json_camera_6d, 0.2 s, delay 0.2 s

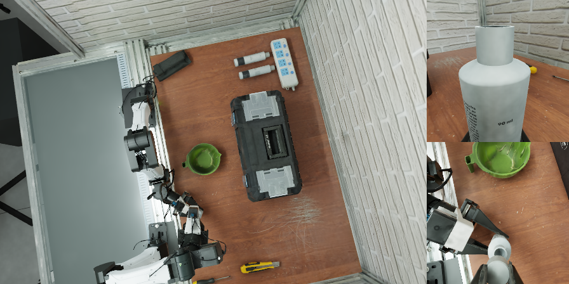R -65 283 1100, 5 -44 89, 100 5 -3, 20. L -62 284 1231, 88 47 -6, -48 87 -11, 34. Camera 1332, -1 -13 -99
{"right": {"position": [-0.065, 0.283, 1.100], "rotation": [0.035, -0.895, -0.445, 0.998, 0.052, -0.026], "gripper": 0.020}, "left": {"position": [-0.062, 0.284, 1.231], "rotation": [0.001, -0.119, -0.993, -0.476, 0.873, -0.105], "gripper": 0.034}}

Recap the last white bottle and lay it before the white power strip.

{"right": {"position": [-0.062, 0.279, 1.113], "rotation": [0.051, -0.902, -0.429, 0.998, 0.061, -0.008], "gripper": 0.000}, "left": {"position": [-0.062, 0.284, 1.231], "rotation": [0.002, -0.117, -0.993, -0.475, 0.874, -0.104], "gripper": 0.000}}
